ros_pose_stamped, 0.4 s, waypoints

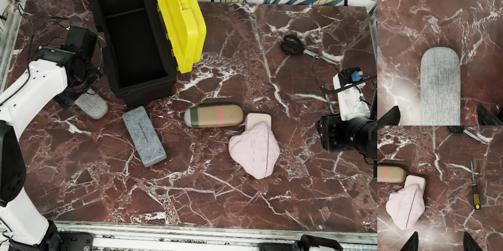R 269 -313 242, 50 9 -86, 17 -98 0, 51. L 403 290 77, 26 31 -91, 79 -61 1, 86. Camera 18 -37 891, 34 2 -94, 5 -100 -1
right_pose: {position: {x: 0.2686, y: -0.3130, z: 0.2417}, orientation: {x: -0.962, y: -0.084, z: -0.260, w: 0.024}}
right_gripper: {position: 0.0513}
left_pose: {position: {x: 0.4028, y: 0.2897, z: 0.0767}, orientation: {x: -0.878, y: -0.432, z: -0.189, w: 0.085}}
left_gripper: {position: 0.0856}

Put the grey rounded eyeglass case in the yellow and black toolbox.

right_pose: {position: {x: 0.2683, y: -0.3128, z: 0.2416}, orientation: {x: -0.962, y: -0.084, z: -0.259, w: 0.024}}
right_gripper: {position: 0.0516}
left_pose: {position: {x: 0.4065, y: 0.2932, z: 0.0238}, orientation: {x: -0.881, y: -0.427, z: -0.185, w: 0.088}}
left_gripper: {position: 0.0858}
